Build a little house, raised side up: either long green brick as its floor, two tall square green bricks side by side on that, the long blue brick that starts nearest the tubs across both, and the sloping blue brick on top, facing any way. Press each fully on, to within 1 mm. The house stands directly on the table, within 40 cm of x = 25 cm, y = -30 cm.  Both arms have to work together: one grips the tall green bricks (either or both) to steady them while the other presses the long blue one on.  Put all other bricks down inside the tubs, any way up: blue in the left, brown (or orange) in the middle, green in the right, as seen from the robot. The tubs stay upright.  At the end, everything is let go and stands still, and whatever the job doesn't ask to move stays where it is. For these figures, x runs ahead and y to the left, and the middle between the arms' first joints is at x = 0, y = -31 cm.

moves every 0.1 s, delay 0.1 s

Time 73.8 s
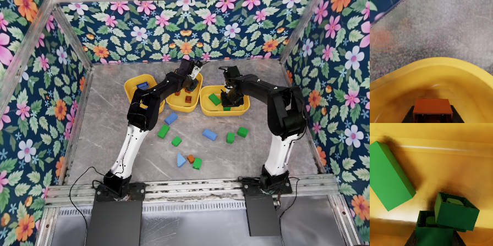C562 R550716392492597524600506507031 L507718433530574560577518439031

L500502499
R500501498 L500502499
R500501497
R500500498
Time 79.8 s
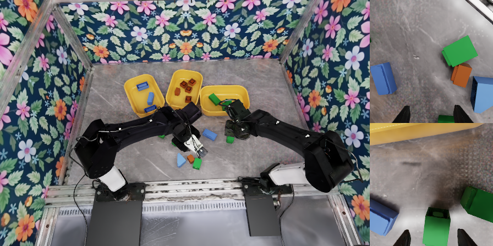C562 R551712352494594533599511488048 L505703331534594495428523435045

R500500501503505500500 L490517481496513508500
R500501502503504500500 L490514483495509507500
R500501501503504500500 L490515484495507507500
R500501500503503499500 L491512486495505506500
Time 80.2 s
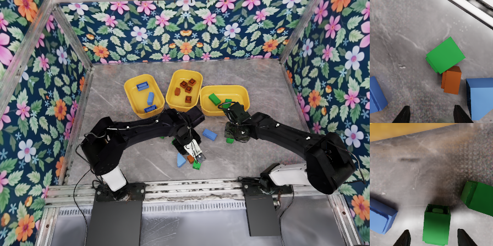C562 R551712350494594534598511485048 L505708328528595490419518444045

R500500501503503499500 L492510487495504506500
R500500501503503500500 L492510487495503506500
R501501501503503500500 L492511488495503506500
R501501500503503500500 L493509489495503506500
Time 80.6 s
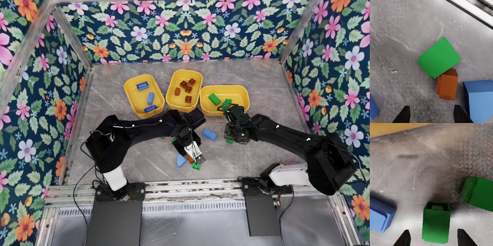C562 R551713349495594534598511484048 L504711327525596488417515446045

R500500502503502499500 L493506489496503505500
R500499503503502499500 L494502490496502504500
R500499505503502499500 L495499490497502503500
R500499504503502499500 L495498490497502502500
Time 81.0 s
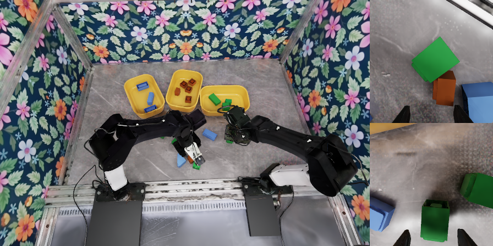C562 R551713348495594534598512483048 L504714327523596486416512446045

R500499504502502499500 L495498491497502502500
R500499504 L495498490497501502500
R501499504 L496498491497501502500
R500499503 L497498493
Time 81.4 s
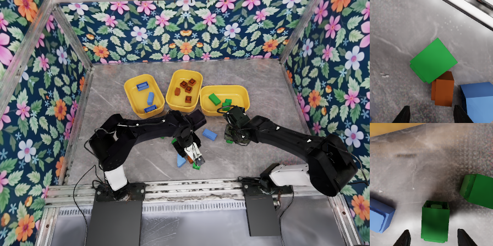C562 R551713349495593536598512482048 L503714326522597486416511447045

R500500502 L498498496
L500498498
L501498499
L502498500
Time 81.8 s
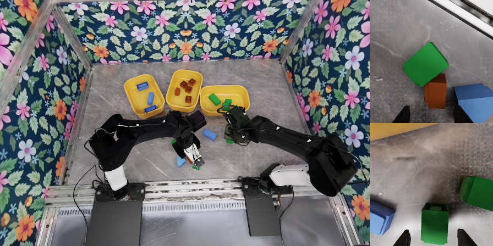C562 R551713349496593537598511481048 L502714325520597484415509447045

L501498500
L501498501
L501498501
L501498501
L501498501
L501498501
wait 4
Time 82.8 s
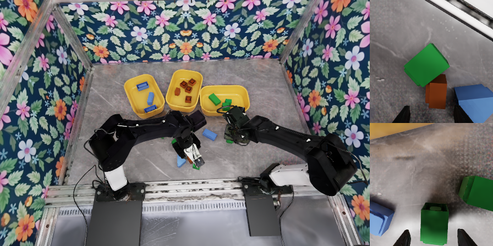C562 R551713349496593536598511481048 L503713325521596483415509447045

hold
hold
R499506502498500499509 L500508499499501502489
R499512503496501497509 L499515498497501504489
R499513502496501497505 L499516498497502504493
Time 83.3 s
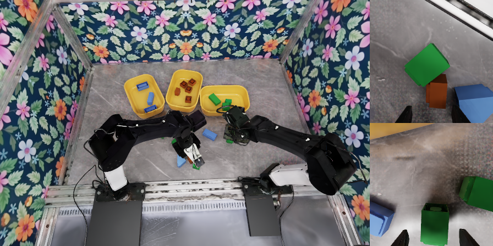C562 R551714349497594535598510481054 L503713325521596483415509447038

R500512502496501498500 L498520497496502506500
R500509502497502498500 L498521496496502506500
R500509503497502498500 L499520496496502506500
R500508501497502498500 L498518496497502505500
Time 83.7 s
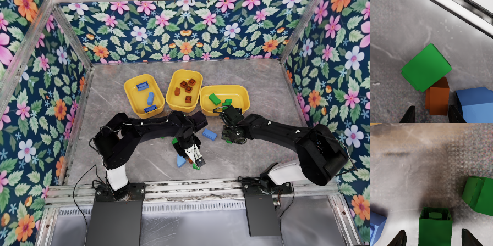C562 R551718350501595530598505480056 L503716325518597481415506448034

R501507501497502499500 L497515496497501504500
R501507501497502498500 L497512497498501503500
R502509501497502498500 L497511497498501503500
R502509500497502498500 L497511497498501503500
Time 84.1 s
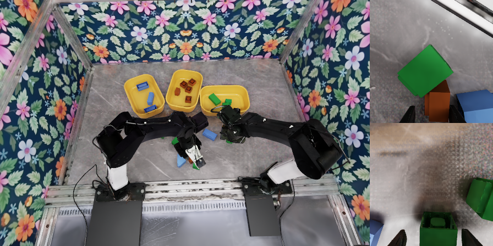C562 R550721350503596527598503480056 L503718325517597480415504448034

R503506499498502499500 L497511497498501503500
R502502499 L497511497498501503500
L498509497498501502500
R502500499 L498505498
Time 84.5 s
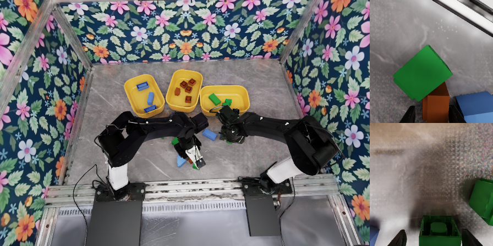C562 R550723350504597526598501479056 L503719324515597479414502449034

R502501499 L499502498
R502501498 L499502498
R502501498 L499502499
R502501499 L498502499
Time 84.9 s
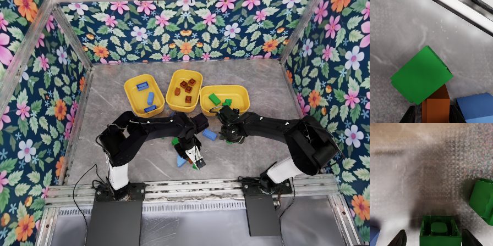C562 R550722350504597526598502479056 L503720324515597479414502449034

R502501498 L498501499
R502501498 L498501499
R501501498 L498501499
R501501498 L498501499
R501501498 L498501499
R501501498
R501501498
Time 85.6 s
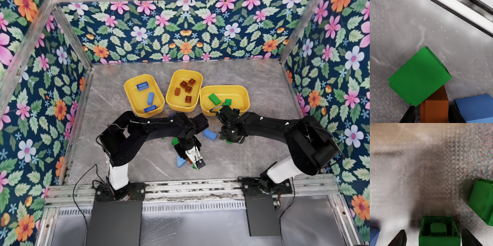C562 R550722350504597526598502478056 L503720324515596478414501449034

R501501498
R501501499
R501501499499499499460 L500500500500500500466
R501500499499499499460 L500499500500500500466
R501500499500499499463 L500499500500500500479
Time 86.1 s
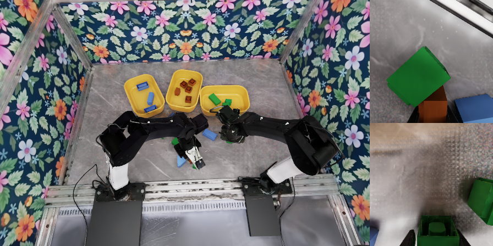C562 R550723350504597525598501478035 L503721324514596478414501449022

R500500500500500500470 L500499500500500500479
R501500500500500500470 L500500500500500500480
R501500500500500500470
R500493500503499501490 L499488505503499497490
R500485500506498503490 L499476510505497493490
R501478501508498505490 L497469523506495493490
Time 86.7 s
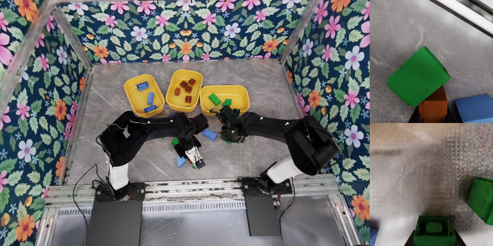C562 R550722350504597526598502478031 L502720324515596478414502449021

R501474502509498506490 L496465535507494493490
R500476502508498505490 L495470541506493495490
R502477503504502504490 L496473544506493496490
R504476505501506503490 L495475544506494498490
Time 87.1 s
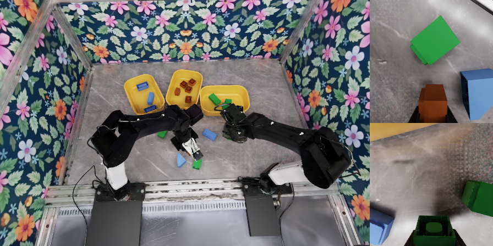C562 R550715351499594534597509479031 L501714331520596483417508444021

R504473508499508503490 L494477545506493499490
R502469517500510505490 L492481546505493500490
R503470520500511505490 L490486546504492502490
R503476519498511505490 L490488544504493503490
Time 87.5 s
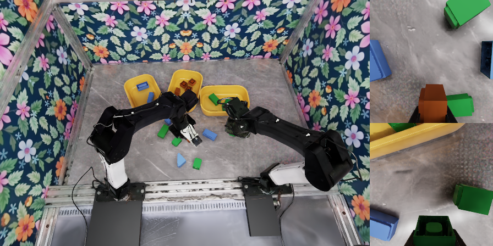C562 R553707354500594534595510471031 L499706345525596489423513438021

R503483519497511505490 L490487545505492503490
R504488519496511505490 L489485546505492503490
R503491518497510505490 L488486542505492503490
R503492520498511505490 L488486543505491503490
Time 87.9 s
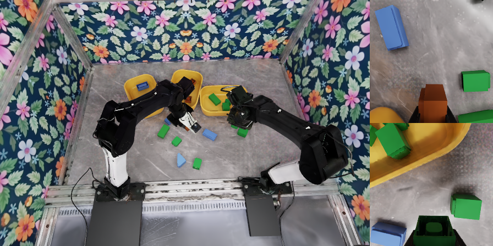C562 R555703360502595531592510461031 L497703356526596493427514433021

R502492523498512506490 L487487543505491503490
R501493521499510505490 L489488539505492503490
R502493523499511506490 L487488541505491503490
R502494523499512506490 L486487542505489504490
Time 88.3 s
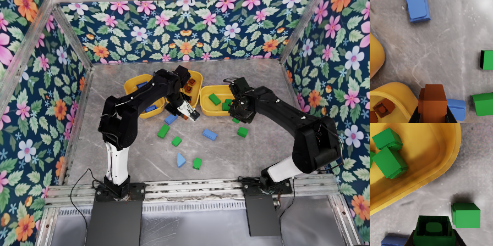C562 R558702367504596527586510449031 L495699370526597498434516427020

R501494520499511506490 L488488536504491504490
R501495522499512506490 L487488539505489504490
R502495523498513506490 L486487541505488504490
R501495519499510505490 L488490533504489503490
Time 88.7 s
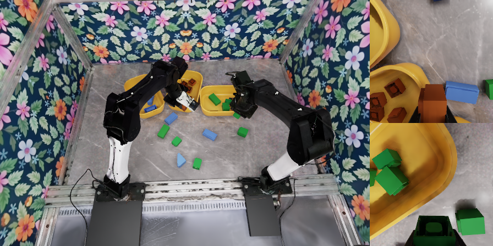C562 R560701373505597524579511439031 L493696380525597502439518423020

R502495520499511505490 L486490536504488503490
R503496520498513506490 L485491537504487503490
R504495526498516506490 L486493544505485503490
R505497527498517506490 L484497546506484504490
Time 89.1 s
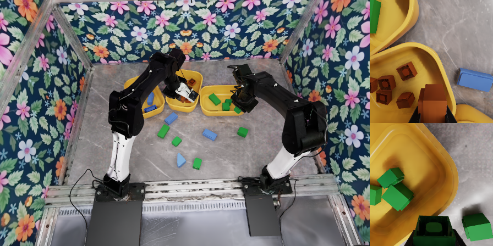C562 R562700379505598521570511430031 L491694390524597507446520418020

R505498523497517506490 L484505538505485504490
R504499522497517507490 L486511532504485504490
R504501521497517507490 L488512522504487503490
R504503520497517507490 L491510521506489502490
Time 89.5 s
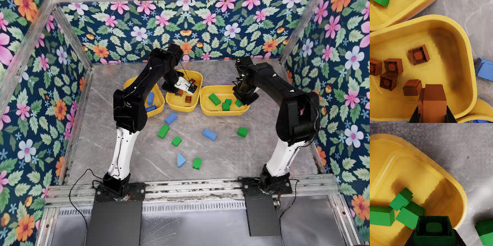C562 R564701388505598517557511419031 L488696399521597511456519413020

R503506518496517506490 L493508518507490502490
R502508517496518506490 L493506516507490502490
R500512512496518506490 L494503517508490501490
R499514508497518506490 L495500516509491500490
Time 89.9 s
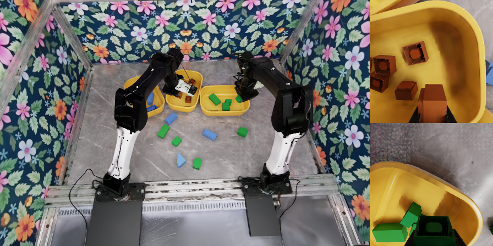C562 R566703394505599513542510410031 L487703400519598511461518410020

R498515504497518507490 L496498516510491500490
R497515504497519507490 L497494516511491500490
R496515504498519507490 L498489517512490500490
R496516504498519506490 L498487517513489499490
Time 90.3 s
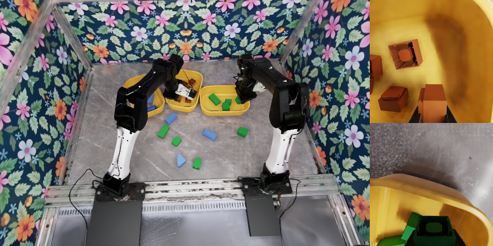C562 R567709394503600507526506404031 L486711400516598511466516407020

R495515505498517506490 L498489517513488499490
R496516504498515505490 L500491516513488499490
R496515504497510504490 L501491518512490499490
R497512504498506503490 L502490517512491500490
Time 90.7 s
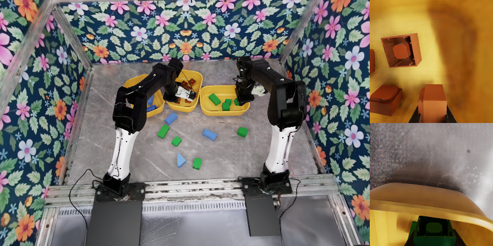C562 R567713394501600504511504401031 L485715400514598515474518405020

R497509504499504503490 L502487517511493500490
R497505505500502503490 L501486515510494500490
R497504505500502503490 L501486515509495500490
R497505505 L500489514508496500490
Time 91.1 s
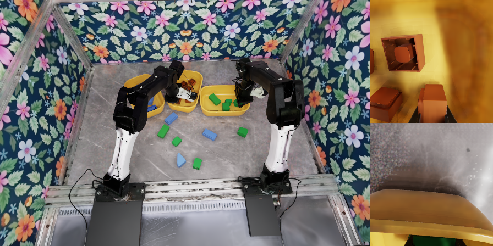C562 R567716394501600502508502400031 L485717401513598518478520405020

R497506505 L499492512507497501490
R497506505499501502490 L499495511506497501490
R497504505 L499495511505497501490
R497503504 L499494511505497501490
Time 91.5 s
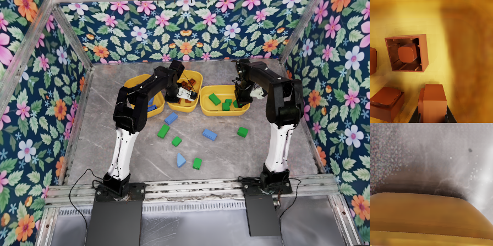C562 R567718394501600501508501400031 L486717402513597519478521405020

R497501502 L499494510505497501490
R497500502 L499494510505497501490
R497500502 L499494510505497501490
R497500502 L499494511505497501490
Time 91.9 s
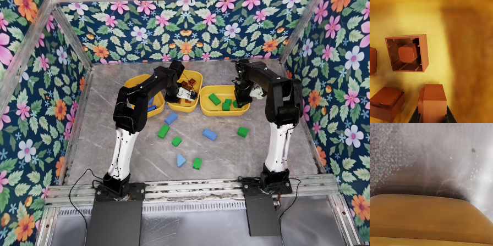C562 R566718395501600501508501400031 L486717402513597519479522405020

R498500502 L499494510505498501490
R498500501 L500494508504499501490
L501495507503499500490
L502495505
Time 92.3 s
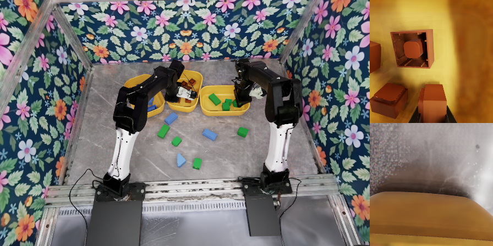C562 R566718395499600501507501400031 L485717403511597522480524405020

L502497503
hold
hold
hold
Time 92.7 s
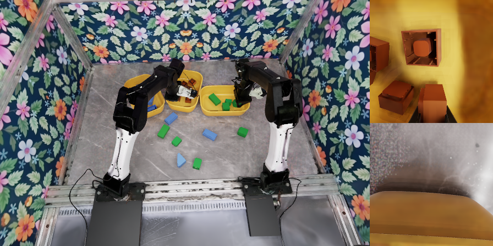C562 R566718395499600501507501400031 L485716404511597524481525405020

R501500500500500500515 L501500499500500500518
R501500500500500500515 L500500499500500500518
R501490500503500500514 L500488499502500499516
R500480500505500500500 L500476499504500498500
R501466498507495500500 L504458493503502497500
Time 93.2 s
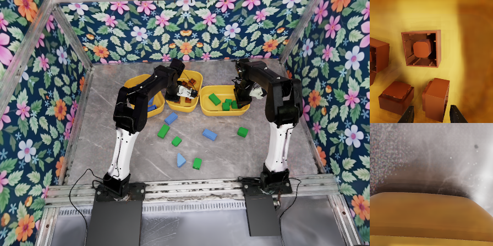C562 R566718395499600500507501400045 L485716404512596524480525405037

R502451495509490499500 L509440487502504497500
R506443489509484498500 L517440476500506496500
R509444482507480497500 L523450466498507496500
R510456481505482496500 L519469461495506497500
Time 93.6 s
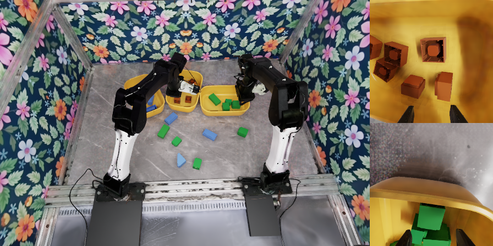C562 R566708394498600506514507401045 L489704403514595526478529407037

R513467476503480495500 L520486459493505498500
R515474473503477494500 L520496459493505498500
R513482477502481494500 L513498466494503498500
R513483478503480494500 L515499465494504497500
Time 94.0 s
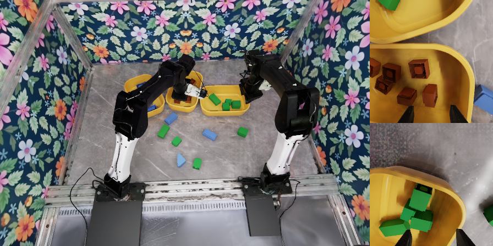C562 R569698389498600509531509405045 L497701393516596521472525407037

R513484478504478494500 L518497465495504496500
R512488481504481495500 L515496471496503496500
R513486481506479494500 L520496468496505495500
R514487481507476494500 L522497467495505494500
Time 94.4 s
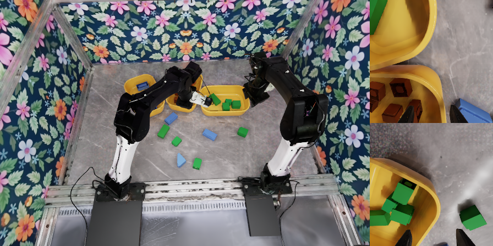C562 R573695382500600508547508412045 L503703384517597516468521408037

R514488477507473493500 L524498463494506494500
R515487479507472493500 L526499461494507494500
R514487481508471493500 L525498462494507494500
R514489482508471493500 L523498463494506495500
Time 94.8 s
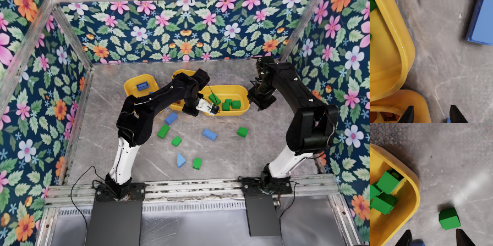C562 R576693375500599511563508423045 L510705376520597511463518409037

R514490482508470493500 L521497466494506495500
R513490484508470493500 L520498467493506495500
R511491486508470493500 L518501468493507495500
R509492486507470493500 L516504469492507495500
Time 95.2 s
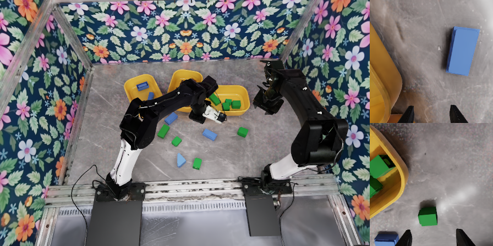C562 R581690368501599515583508444045 L519707366523597505456515411037

R508493487507469493500 L514508470491507496500
R507493489507471494500 L512510473491507496500
R505495493506477496500 L508510479493505497500
R503495495506479496500 L505514482493504499500
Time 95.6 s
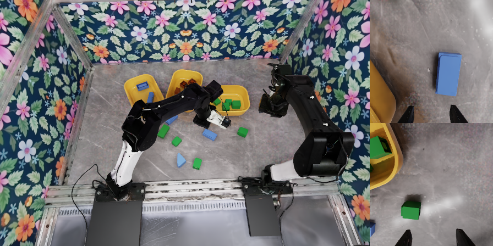C562 R585688363502598519594504467045 L524707359528596499452513414037

R502497495506480497500 L503517484493504500500
R501497494506481497500 L502518485493504501500
R501496496506484498500 L501518486493503501500
R500496498506485498500 L500517488494503502500
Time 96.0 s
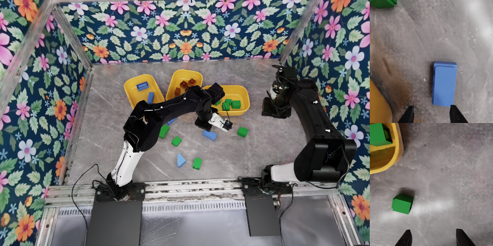C562 R586687360501598520598502482045 L526709357528596497450512414037

R500497498505485498500 L499516489494503502500
R500498497505484498500 L499517490494503502500
R500497496506483498500 L499517491494502502500
R499498497505487498500 L499512491495502501500
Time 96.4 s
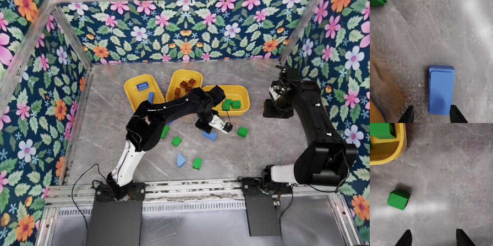C562 R587687359500598522600501494045 L526713356526596494449509414037

R498498499505491499500 L500508492496502500500
R497499501504494500500 L500505492496502499500
R497499501504496500500 L499505492496502500500
R497499501504497500500 L499505492496502500500
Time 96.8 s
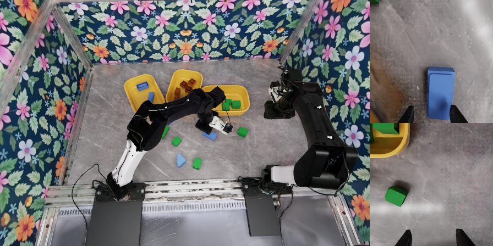C562 R588686358500597523600500501045 L527714356526596494449508414037

R497499501504497500500 L498505492496502500500
R498499502504497500500 L498505492496502500500
R498498504503498500500 L497506494496502501500
R499499504 L497505495497501501500
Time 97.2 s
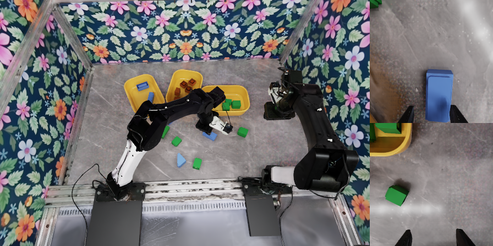C562 R587686358499597525600500503045 L527714355527596492448507415037

R499500503 L497504497
L497502498
L498501499
L498501500
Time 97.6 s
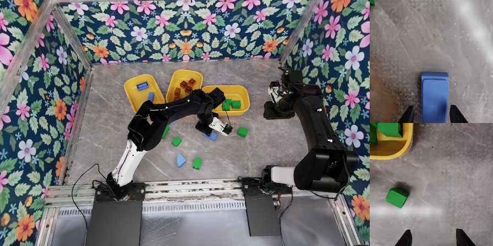C562 R587686359499596526600500504045 L527715354527596490448505415037

hold
hold
hold
L500505501500500501519
L501510500499500502519
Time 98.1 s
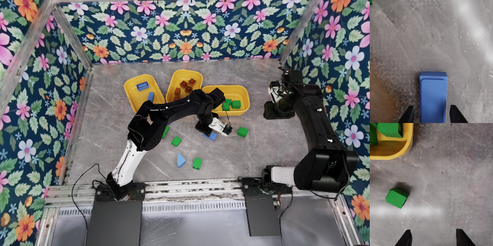C562 R587686359499596526600500504045 L527715354526596489448505415041

L501511500499500502510
L502510500
L503506501500501501500
L504505501
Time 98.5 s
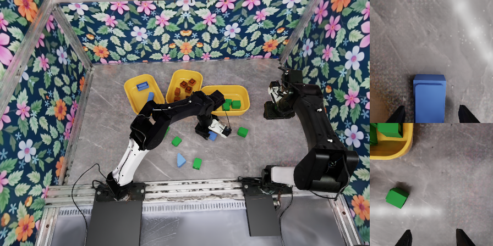C562 R587686359499596526600500504045 L526719353523596487447501415055

L504504502
L505503502
L506503502501501500500
L506504502
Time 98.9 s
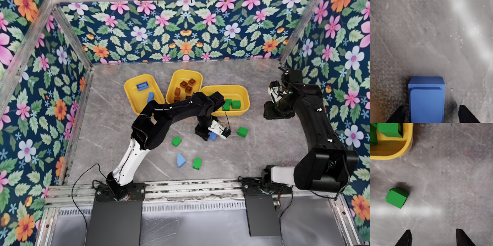C562 R587686359499597526600500504045 L525722353522597486447499415055

L507503503
L507499503
L507497503
L507497503
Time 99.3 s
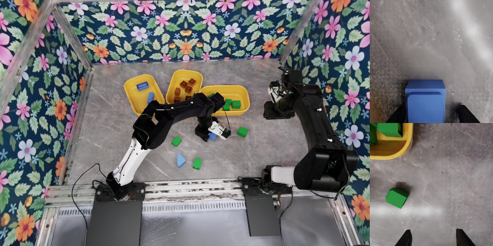C562 R587686359499597526600500504045 L525724352521597485447498415055

L507497503
L507497503
L506497503
L504497503
L502498503
